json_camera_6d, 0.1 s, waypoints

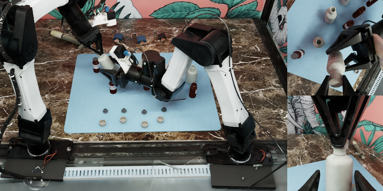R -126 -104 1136, -89 -31 34, 44 -77 47, 58. L -152 -151 1097, 42 65 64, 53 39 -75, 22. Camera 862, 0 -69 -72
{"right": {"position": [-0.126, -0.104, 1.136], "rotation": [-0.114, -0.566, -0.816, 0.440, -0.766, 0.469], "gripper": 0.058}, "left": {"position": [-0.152, -0.151, 1.097], "rotation": [0.736, -0.653, 0.179, 0.531, 0.393, -0.750], "gripper": 0.022}}

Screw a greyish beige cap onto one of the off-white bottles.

{"right": {"position": [-0.125, -0.109, 1.132], "rotation": [-0.099, -0.571, -0.815, 0.436, -0.761, 0.480], "gripper": 0.000}, "left": {"position": [-0.152, -0.150, 1.097], "rotation": [0.744, -0.644, 0.177, 0.524, 0.398, -0.753], "gripper": 0.000}}
